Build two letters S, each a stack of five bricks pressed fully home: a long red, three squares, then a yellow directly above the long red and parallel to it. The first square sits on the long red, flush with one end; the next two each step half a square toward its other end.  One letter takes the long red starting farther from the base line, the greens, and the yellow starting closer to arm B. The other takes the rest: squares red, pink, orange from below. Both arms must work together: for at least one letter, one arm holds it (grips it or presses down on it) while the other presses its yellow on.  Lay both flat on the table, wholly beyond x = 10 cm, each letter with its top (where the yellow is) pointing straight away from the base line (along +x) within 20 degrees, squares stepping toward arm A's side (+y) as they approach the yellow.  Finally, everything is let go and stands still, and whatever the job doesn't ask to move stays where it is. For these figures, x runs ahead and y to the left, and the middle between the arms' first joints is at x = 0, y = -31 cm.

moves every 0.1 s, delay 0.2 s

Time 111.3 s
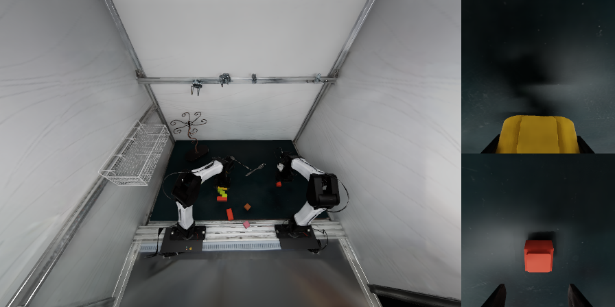C550 R588708357497600500600503500056 L490709344504599484600495496063

L489515485493497503490
L488514485493497504490
L488511486493498504490
L489511487494498504490
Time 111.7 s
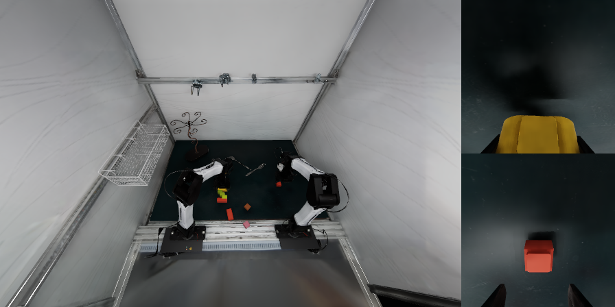C550 R588708357497600500600503500056 L489712343505598481600494498063

L489512486494498504490
L488512485493498504490
L488510485493498504490
L488508486493498504490
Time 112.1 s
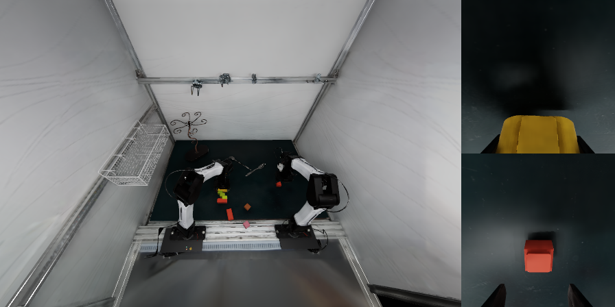C550 R588708357497600500600503500056 L489715343505598481600494499063

L488505486494498504490
L488504485493498504490
L487504485493498504490
L487504484493499504490
